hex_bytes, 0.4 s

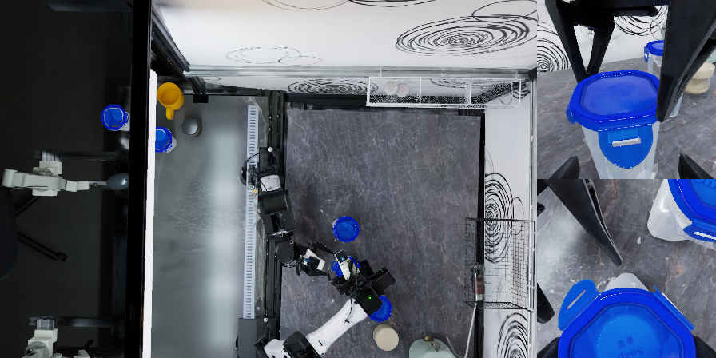R 245 1866 -270, -18 94 29, 86 0 51, 86. L 185 1898 -253, 93 10 -35, -35 4 -93, 73. Camera 2016, -1 100 2, 100 1 0

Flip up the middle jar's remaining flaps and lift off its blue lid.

7EB80083A81280C80D20C8197F789A8798087B93BB
